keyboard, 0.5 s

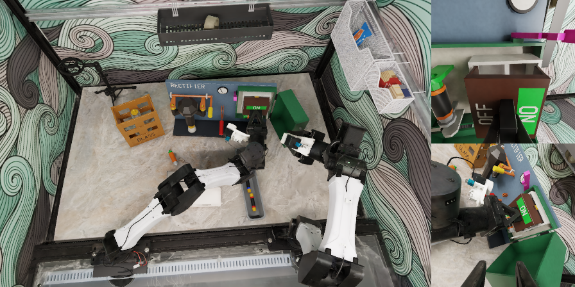R 222 724 389, -61 47 64, 35 -57 75, 30. L 137 801 526, 3 -13 99, -1 -99 -13, 13. Camera 992, -1 89 46, 100 1 0

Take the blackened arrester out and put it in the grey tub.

L> r1 x13
